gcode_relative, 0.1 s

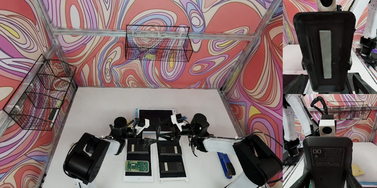R 282 -8 213, 1 100 0, 100 -1 -2, 58. L 280 12 185, -1 -100 -1, -100 1 1, 79. Camera -87 114 894, 66 -4 -75, -3 -100 3

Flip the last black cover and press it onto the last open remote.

T1 G91 G1 X-1.4 Y0.5 Z-1.3 A-0.9 B0.9 C-0.5 S16.9
T2 G91 G1 X-1.2 Y6.7 Z-0.2 A0.0 B0.0 C-0.2 S79.9
